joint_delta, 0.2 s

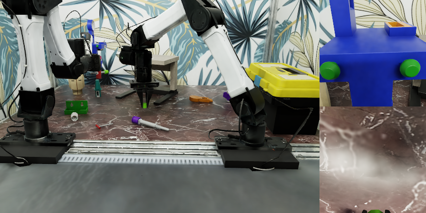R joints 52 123 97 -64 0 39, 249 21 52, -2 0 -100, 23 -97 -1, 16. L joints -11 93 25 68 -8 1, 420 247 188, 100 -6 -1, -6 -100 0, 26. Camera -658 -73 354, 95 4 -32, 4 -100 0

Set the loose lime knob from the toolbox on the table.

R521531548484506576484 L500500500499500500474
